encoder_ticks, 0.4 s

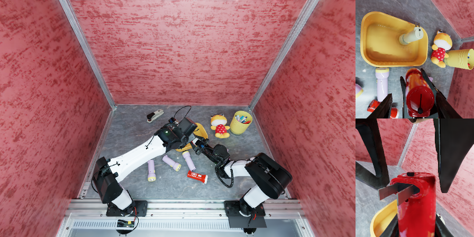R joints 37 94 24 72 -10 -25, 319 -32 187, 69 72 3, 63 -63 45, 36. L joints -51 92 87 -46 -13 -77, 296 -5 237, 56 -33 -76, 32 -76 56, 54. Camera -114 61 901, 63 -2 -78, 0 -100 2
2464,3114,2326,2864,1939,1764,36,1472,3092,3033,1526,1901,1174,54

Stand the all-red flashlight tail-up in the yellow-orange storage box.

2464,3114,2326,2864,1939,1764,0,1474,3087,3033,1529,1888,1171,54
